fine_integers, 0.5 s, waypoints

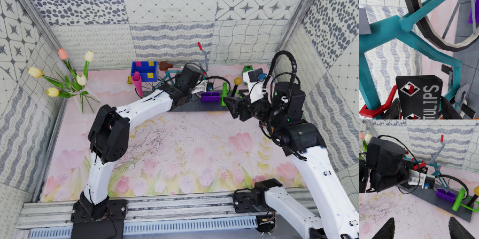R 284 -194 319, 78 50 -38, 48 -86 -15, 61. L 485 -46 178, 84 -9 -53, -53 4 -85, 45. Camera -117 2 858, 51 -2 -86, -5 -100 -1
28353,-19366,31943,-22708,-4668,-14509,6132,48489,-4618,17836,-15480,16950,-9509,4524

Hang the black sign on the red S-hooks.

28354,-19366,31958,-22705,-4670,-14513,6110,48641,-4050,17252,-14664,15965,-10159,0
